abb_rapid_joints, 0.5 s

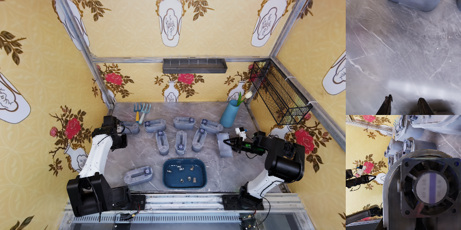R joints -24 98 46 -39 -75 -12, 297 -261 113, 40 88 -26, 8 -31 -95, 23. L joints 10 74 60 -59 0 0, 268 352 148, 30 6 -95, 17 -98 0, 33. Camera -135 48 886, 64 1 -76, 0 -100 -1
T_ROB_R: MoveAbsJ [-24.5,97.5,45.7,-38.6,-75.1,-11.9], vmax, fine, tool0;
T_ROB_R: g_MoveTo 23.5;
T_ROB_L: MoveAbsJ [9.7,74.1,60.0,-58.5,-0.2,0.0], vmax, fine, tool0;
T_ROB_L: g_MoveTo 32.6;

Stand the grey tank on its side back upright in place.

T_ROB_R: MoveAbsJ [-13.8,94.9,77.3,-66.2,-51.6,-36.6], vmax, fine, tool0;
T_ROB_R: g_MoveTo 0.0;
T_ROB_L: g_MoveTo 32.7;
